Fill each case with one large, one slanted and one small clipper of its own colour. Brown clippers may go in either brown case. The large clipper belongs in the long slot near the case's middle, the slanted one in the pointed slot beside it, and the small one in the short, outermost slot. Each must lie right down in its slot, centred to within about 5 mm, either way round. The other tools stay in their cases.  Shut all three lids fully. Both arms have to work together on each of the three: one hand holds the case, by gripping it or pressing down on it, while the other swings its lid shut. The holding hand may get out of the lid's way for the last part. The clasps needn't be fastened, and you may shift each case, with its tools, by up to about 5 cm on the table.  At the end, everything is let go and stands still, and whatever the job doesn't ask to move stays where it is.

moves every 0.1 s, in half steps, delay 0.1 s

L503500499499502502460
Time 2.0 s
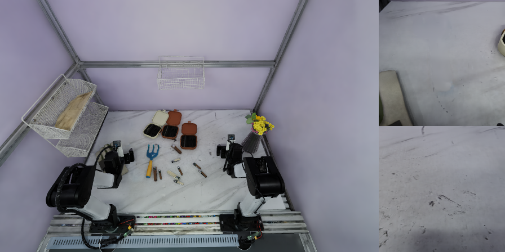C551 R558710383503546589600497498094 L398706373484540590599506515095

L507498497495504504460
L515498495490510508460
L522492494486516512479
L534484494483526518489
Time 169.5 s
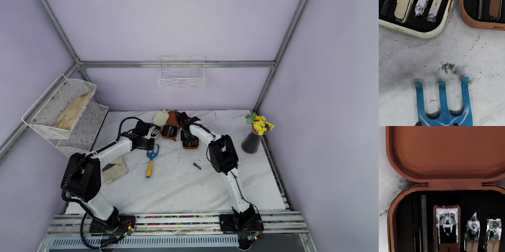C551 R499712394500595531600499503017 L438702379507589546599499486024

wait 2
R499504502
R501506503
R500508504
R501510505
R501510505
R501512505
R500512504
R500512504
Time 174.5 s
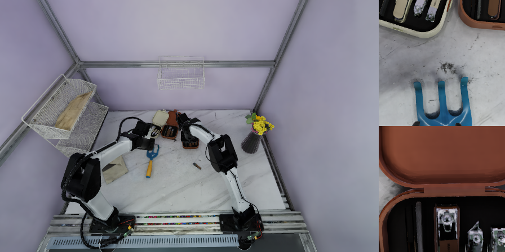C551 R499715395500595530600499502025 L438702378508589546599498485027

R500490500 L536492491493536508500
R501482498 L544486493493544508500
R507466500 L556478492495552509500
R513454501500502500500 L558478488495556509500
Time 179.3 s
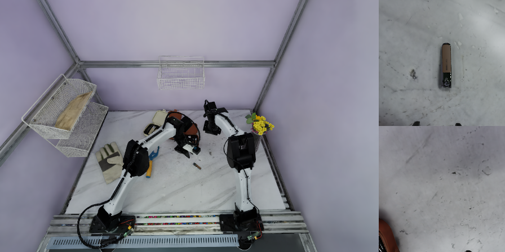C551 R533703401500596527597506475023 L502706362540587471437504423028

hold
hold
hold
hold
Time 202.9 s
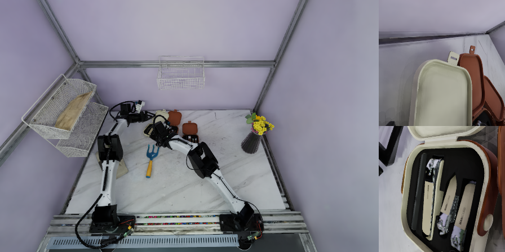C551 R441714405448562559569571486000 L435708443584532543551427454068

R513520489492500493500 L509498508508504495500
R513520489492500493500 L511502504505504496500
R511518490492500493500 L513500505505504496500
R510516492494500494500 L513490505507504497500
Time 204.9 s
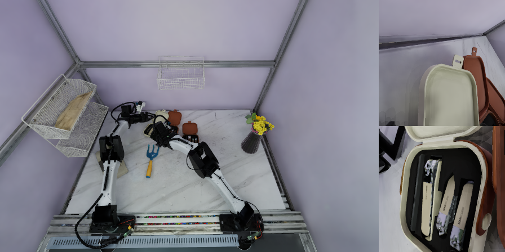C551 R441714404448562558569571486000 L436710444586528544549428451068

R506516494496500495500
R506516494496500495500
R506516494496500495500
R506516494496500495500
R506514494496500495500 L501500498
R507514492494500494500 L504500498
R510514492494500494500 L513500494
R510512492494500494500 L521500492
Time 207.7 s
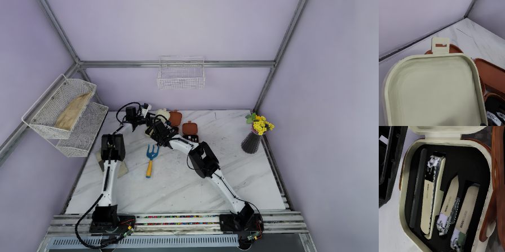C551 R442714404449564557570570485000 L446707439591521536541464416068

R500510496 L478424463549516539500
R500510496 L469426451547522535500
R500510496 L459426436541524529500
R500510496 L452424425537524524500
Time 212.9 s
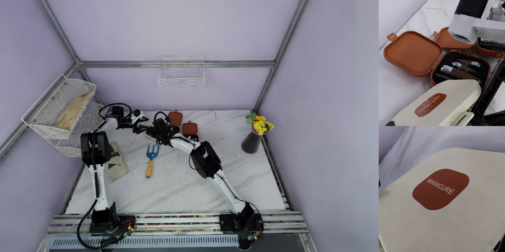C551 R442704405445557561566574489000 L435694415590535527527504404068

R530450469508500507500 L496506491
R538466460 L490520478
R540472456 L486532466
R540486456500500500500 L481538458
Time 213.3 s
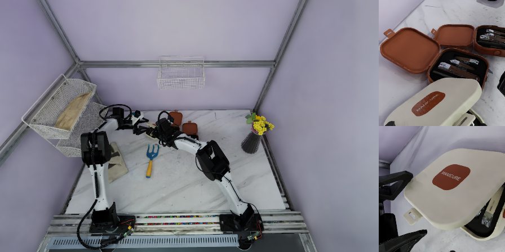C551 R448696398444555562564576490000 L434698413590536526528501404068

R541498459499502497500 L480528460509502501500
R527502474 L486502473513502501500
R521516480498502496500 L490492482518502501500
R518522485496502495500 L491490488520502502500
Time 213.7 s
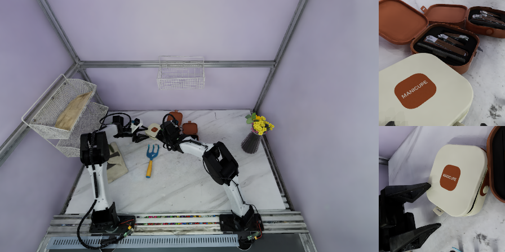C551 R454694391445556562565576490000 L432709407590537525528496404068

R518524485496502495500 L491488488518502501500
R513518489 L492486490516502500500
R508510495 L492492490513502501500
R503506499 L492496490509500501500
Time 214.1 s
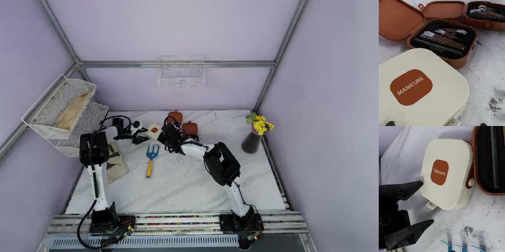C551 R456697389446558560566574488000 L431711405590536525527500404068

R502506501 L493500489507500500500
R502504501 L493504489
R502504501 L493510489
R502506501 L493512489
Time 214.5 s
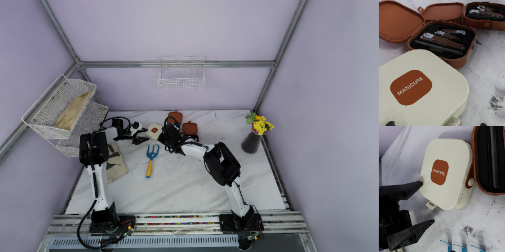C551 R457697389446558561566574488000 L431711405590534526526504404068

R502506501 L493514489
R503504499 L493516489
R503504499 L493516489
L493516489
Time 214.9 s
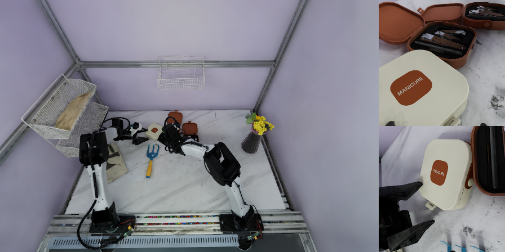C551 R457697389446558561566574488000 L431711405591533526526505404068

L493516489495498504500
L493516489495498504500
L495516490495498504500
L495514490493496503500
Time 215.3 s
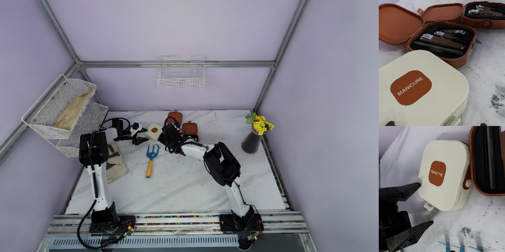C551 R457698389446558561566574488000 L431711405591533526525507404068

L496512491493496503500
L495512492491496504500
L497512493489496503500
L497510493489496503500
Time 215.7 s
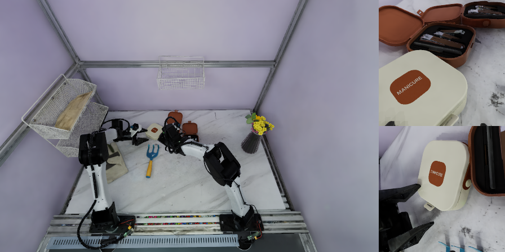C551 R457698389447558561566574488000 L431711405591532527525509404068

L497510493489496503500
L497510493489498503500
L499510495491498504500
L498510496491498504500
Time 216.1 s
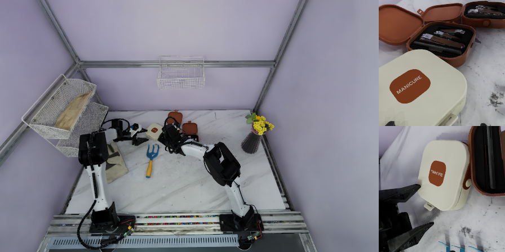C551 R457698389446558561566574488000 L431711404591532527526508404068

R507496500500498496522 L498508496492498502460
R516492500501498491522 L498504496492498502460
R534482502501498482516 L500494496492498502460
R553478501502498473500 L506482494493500503470
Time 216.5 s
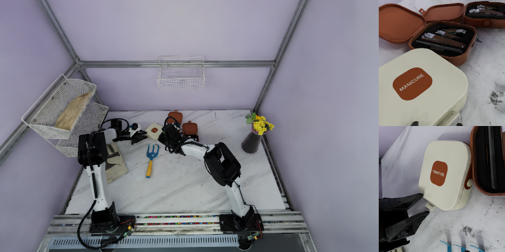C551 R457696389447558561567574488021 L430711405590533528527508404025

R573476502502496462500 L514468492497502505480
R590476505503496453500 L524438498510508503500
R576486509501498459500 L525428505518508501500
R580490506501496456500 L535410507529512506500
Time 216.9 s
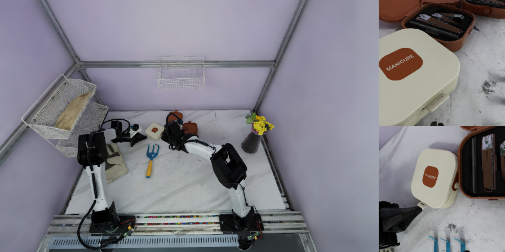C551 R466691388454564562576564490021 L429714402587541526529498404000

R587494503498492452500 L550400506539518509500
R574498500497492458500 L550410506537518508500
R584494504496492456500 L560418501542522511500
R590496502497492451500 L568428496544524517500
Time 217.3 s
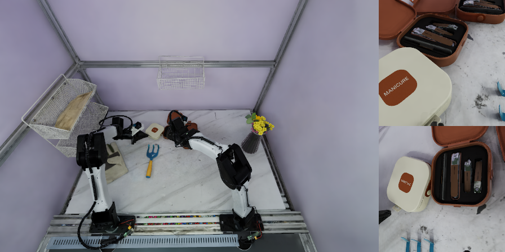C551 R476689388465571561587549492021 L433708401586545525525505403000

R574500500495492457500 L558436497541522513500
R584502499494492455500 L567434498546526516500
R592504499491490453500 L568434499552526517500
R578504498491490460500 L556438503547524512500
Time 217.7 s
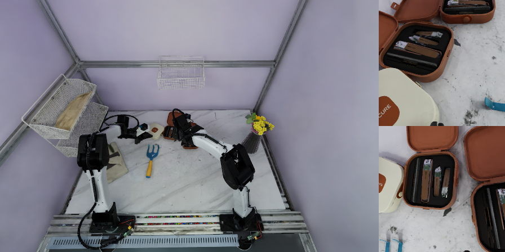C551 R486689388477577559594533495021 L441706398582553521516515402000

R582502500491490460500 L566438502552526515500
R584506497491488457500 L573438506556528515500
R581508497490488459500 L582438503563532519500
R575508499488490462500 L592436502565536520500
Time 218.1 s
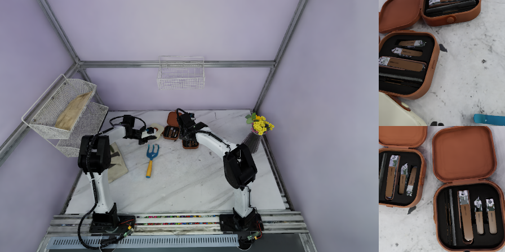C551 R497690388488582556599515498021 L449706394578560519503527404000

R557504499490492471500 L591436503568536520500
R540502499493492477500 L588438504568536520500
R528504496493494484500 L588440504567536517500
R521504496493496489500 L592440506568536515500
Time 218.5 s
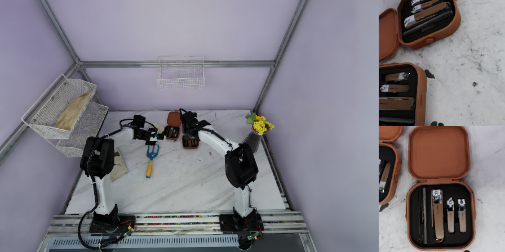C551 R503691388496584554600504501021 L461705390571567519483543412000

R520504498493498491500 L593442504569536513500
R517502499495500492500 L592442506567536512500
R516502500495500492500 L571438514558528504500
R515502502497500493500 L569436518556526501500
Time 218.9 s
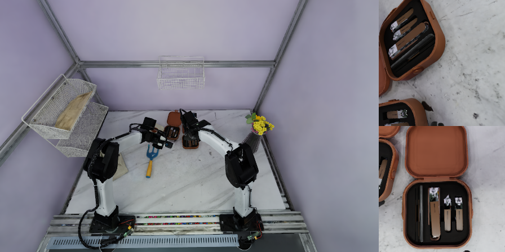C551 R504691388497585553600502502021 L472706386565573521463555425000

R512502503496500495500 L565438516552524499500
R508504502 L567438512550524498500
R503506499 L562434514545522494500
R501510498 L560432513542520492500
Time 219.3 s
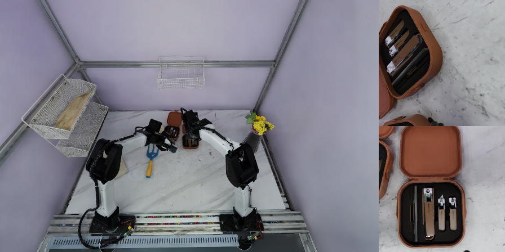C551 R506690388499585552600501502021 L478708385562574525453561436000

R498510499 L555430517541518490500
R498510499 L554430516538518490500
R498510499 L556430512537520489500
R497510501 L553430513533518487500
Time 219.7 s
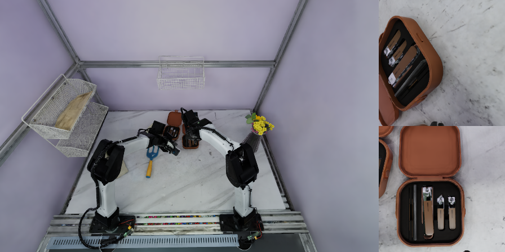C551 R506690388499586552600500502021 L481709384560575528448563442000

R497510501 L553430513533518487500
R497508501 L554432511533518487500
R497504501 L552434510532518486500
L547434512528516484500
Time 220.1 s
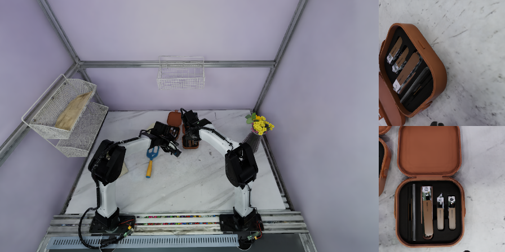C551 R506691388499586551600500502021 L483708384559575530445565447000

L541432513526514483500
L540432515524514484500
L538432514524514484500
L538432514524514484500
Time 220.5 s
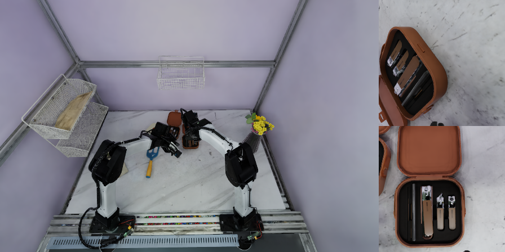C551 R506691388499586551600500502021 L484709384559574531444566449000

L537434513522512483500
L532442512516510484500
L523460509512506488500
L512480507506504494500
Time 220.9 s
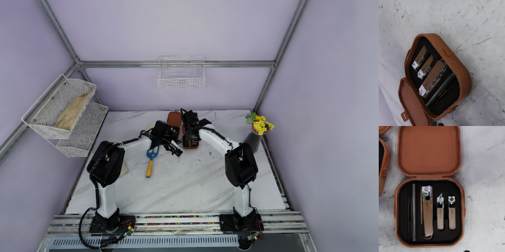C551 R506691388499586551600500502021 L488702385564568534446572458000

L505494503
hold
hold
hold
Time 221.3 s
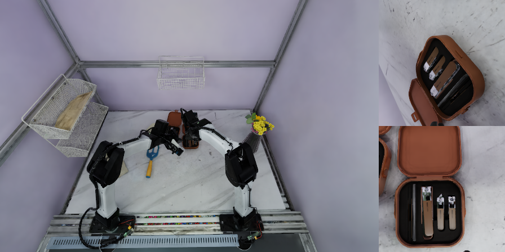C551 R506691388499586551600500502021 L489700385567566535447575460000

L497504501
L498504499
L498506499
L498506499
L498506499
L498506499
L498506499
L498506499
L498504499
L498504499
L498506499
L498504499
L497504501
R503504511 L499508502
R504510524 L503514502
R508520549 L506524506
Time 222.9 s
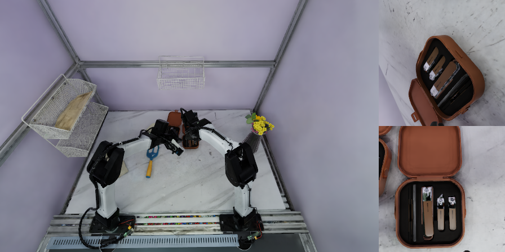C551 R506691389499586551600500502021 L489700385566566535447574460000

R514530569498500499500 L509536508
R512528561 L508538510
R511528560 L508544510
R508528561 L510540511
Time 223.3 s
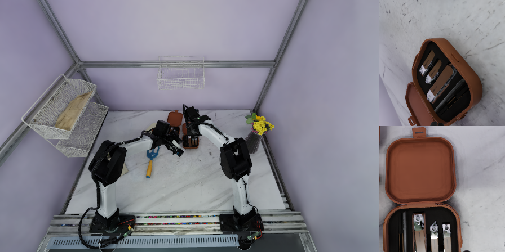C551 R509695399501586551600499499021 L490702385566567534446574460000

R508530572497494501500 L510542511
R508528549496494500500 L507538509
R512532547494494499500 L505538508
R510534546491492499500 L501538505
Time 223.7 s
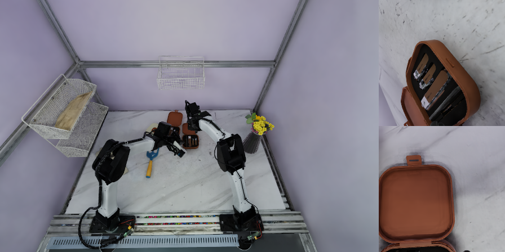C551 R510699411501585553600500498021 L491706386567567534446574461000

R507532551493492500500 L501538505
R512546547491494499500 L499544502
R514554534489494498500 L497548498
R509546520490492497500 L496546495
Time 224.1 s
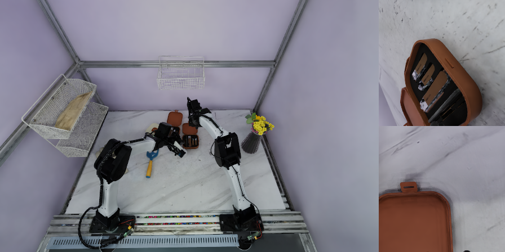C551 R511702421500585553600501499021 L492708387567566535446575462000

R506548506490492497500 L493548491495496501500
R503544499492492498500 L492546490495496501500
R500540500493494500500 L492546490495496501500
R499538502495496501500 L492542490495496501500
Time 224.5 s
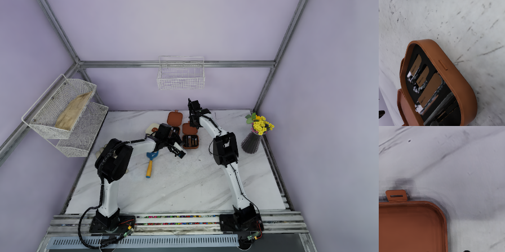C551 R512708424500586551600499500021 L492710387567565535447575462000

R500538500 L492540490495496501500
R500534500 L491538492495496501500
R499532497 L492538493495496501500
R500536496 L492536493495498501500
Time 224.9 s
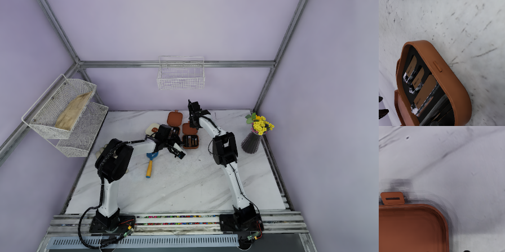C551 R512711425500586551600500501021 L492711387567565535447576462000

R501540494496496500500 L492536493495498501500
R501536494496496500500 L492536493493498503500
R502536492496496500500 L492536493493498503500
R502530492496496500500 L492532493493498503500
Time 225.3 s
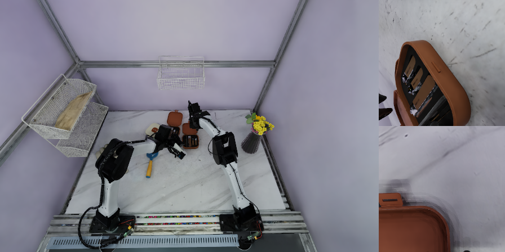C551 R512713425500586552600500501021 L492712387567565535447575461000

R502526492496496500500 L494520494
R502520492496496500500 L493518496
R502518492496496500500 L491516495496498502500
R502520492494496499500 L492516493495498504500
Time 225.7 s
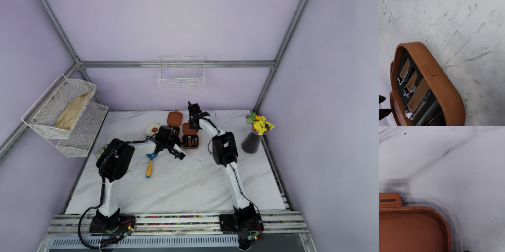C551 R512715425500586552600500501021 L492713386568565535447576462000

R502516492494496499500 L494516494495498504500
R501510494 L494516494495498504500
R501510494 L491516495495498504500
R501510494 L494514494495498504500
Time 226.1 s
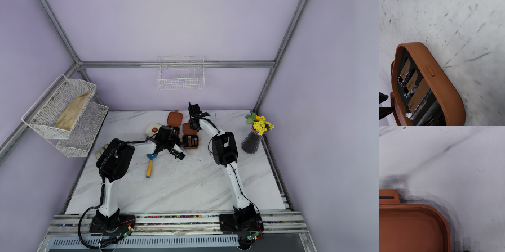C551 R512715425499586551600500502021 L492713386568564536448576462000

R501508494 L495514492493498503500
R501508494 L495514492495498504500
R500506496 L494514494495498504500
R502504497 L494514494
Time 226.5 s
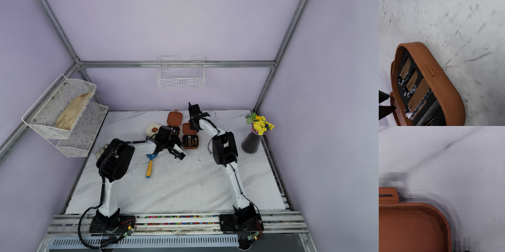C551 R512716424499587550600500503021 L492713386568564536448576461000

L496512495
L495510497
L495512497
R501500498500502500478 L494512494
R501500498500502500478 L494510494495500504500
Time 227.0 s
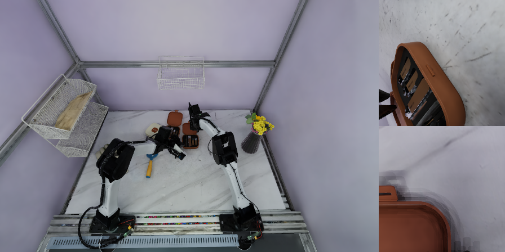C551 R512717424499587550600500503014 L492713386568564536448576461000

R501500498500502500493 L493510491493500503500
L495510490493500503500
R500496500504502500500 L496510488492500505500
R500492500511500502500 L496510488492500505500
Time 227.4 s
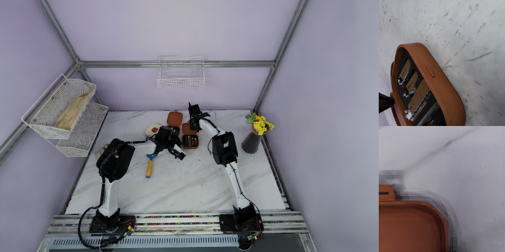C551 R512717424499587550600499503002 L492713387568564536448576461000

R500486500521500501499 L493510489492500505500
R499478502528500500499 L493510489492500505500
R501470503536502498499 L493510489492500505500
R504464505540502499499 L495510490492500505500
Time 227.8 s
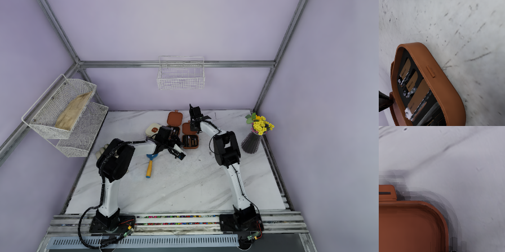C551 R513716424498581558600501503002 L492713387568564536448576461000

R503466507532500498499 L495510490492500505500
R500464507530500497499 L493510489492500505500
R499462506530498497499 L493510489492500505500
R500460507534498497499 L495510490492500505500
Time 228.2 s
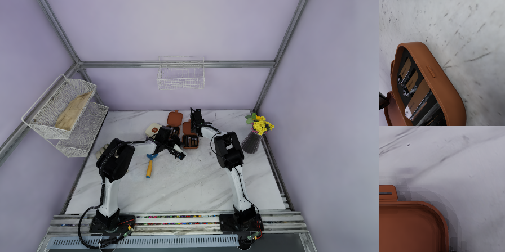C551 R513714424498572569600501502002 L492713386568564536448576461000

R499458506534498497499 L495510490492500505500
R500456504534500497499 L495510490493500503500
R500460504530500497499 L495510490493500503500
R500462507525500497499 L495510490493500503500
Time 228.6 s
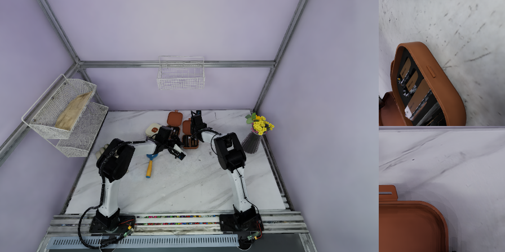C551 R513712423498561579600501502002 L492713386568564536448576461000

R500466507516500496499 L495510490493500503500
R500468507513500498499 L495510490493500503500
R500470507511500497499 L495510490492500505500
R500470507511500497499 L495510490493500503500
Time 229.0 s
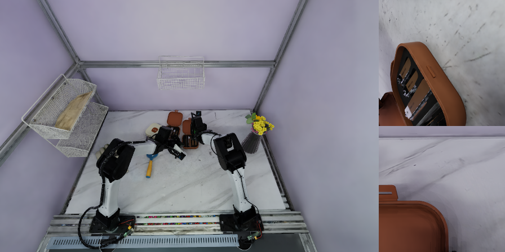C551 R513711423498558582600501502002 L492713386568564536448576461000

R499470506508500498499 L495510490493500503500
R500470507508500498499 L495510490493500503500
R500470507508500498499 L495510490492500505500
R500472507508500498499 L495510490493500503500
R501472505508500498499 L495510490493500503500
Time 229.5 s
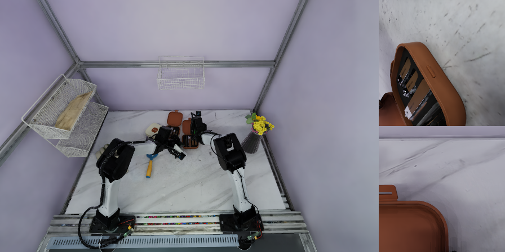C551 R513711423498557582600500502002 L492713386568564536448576461000

R501474505507500500499 L495510490493500503500
R500476504 L495510490493500503500
R497478505 L495510490493500503500
R497480505 L495510490493500503500
